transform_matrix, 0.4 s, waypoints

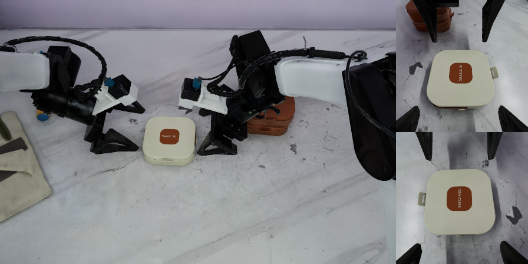R 382 -6 49, 1 66 -75, 100 -4 -2, 94. L 387 135 53, -3 -85 -53, -100 3 1, 92. Camera -119 -3 724, 59 1 -80, 1 -100 -1
right matrix: 0.043 0.999 0.007 0.382 0.754 -0.037 0.656 -0.006 0.655 -0.023 -0.755 0.049; gripper: 0.094
left matrix: -0.009 -1.000 -0.030 0.387 -0.528 0.030 -0.848 0.135 0.849 0.009 -0.528 0.053; gripper: 0.092

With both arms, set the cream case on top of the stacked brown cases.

right matrix: 0.040 0.999 0.009 0.380 0.752 -0.036 0.658 -0.001 0.658 -0.019 -0.753 0.028; gripper: 0.093
left matrix: -0.005 -1.000 -0.030 0.385 -0.529 0.028 -0.848 0.134 0.849 0.012 -0.529 0.028; gripper: 0.094
